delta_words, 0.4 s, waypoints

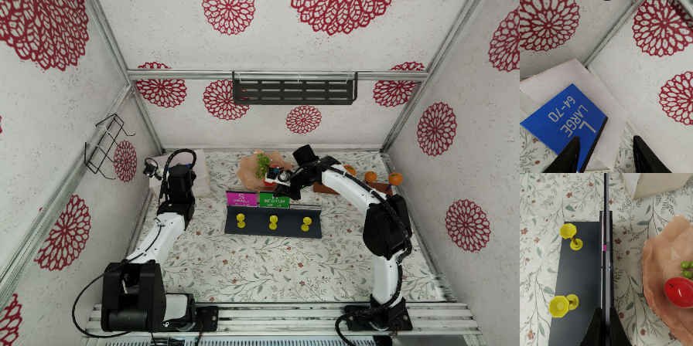R 66 744 503, -67 74 4, 5 0 100, 6. L -294 654 534, -41 31 86, 58 -63 51, 49. Camera 894, 0 78 63, 100 0 0

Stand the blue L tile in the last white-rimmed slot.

R right 0 close 6 L right 10 down 21 near 19 tipaway 25 ccw 11 tipright 17 open 1
